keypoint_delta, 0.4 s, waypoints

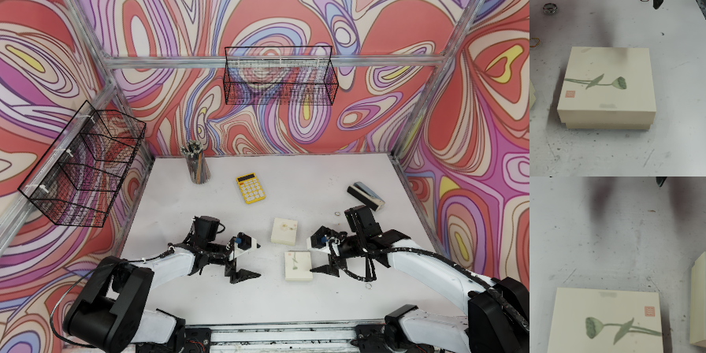R 139 736 324, -78 62 9, 0 -14 99, 90. L -34 756 316, 91 41 2, 2 0 -100, 90. Camera 845, -1 75 66, 100 1 0

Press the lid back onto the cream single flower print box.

done
